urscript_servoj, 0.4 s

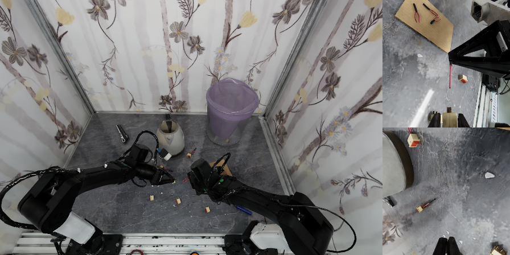R joints 45 75 37 -11 5 104, 247 -70 101, 52 40 -75, -68 -34 -65, 5. L joints -29 91 42 0 52 -9, 233 20 112, -5 -87 -48, -64 -34 69, 14. Camera -114 -52 864, 65 -2 -76, 0 -100 2
servoj([0.7917, 1.3012, 0.6441, -0.1934, 0.0942, 1.8171]) # right
rq_move(243) # right
servoj([-0.4987, 1.5867, 0.7300, -0.0080, 0.9048, -0.1640]) # left
rq_move(218) # left

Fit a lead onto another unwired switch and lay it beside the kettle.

servoj([0.7892, 1.2890, 0.6532, -0.1529, 0.1164, 1.8126]) # right
rq_move(255) # right
servoj([-0.4987, 1.5893, 0.7337, -0.0049, 0.9144, -0.1640]) # left
rq_move(255) # left
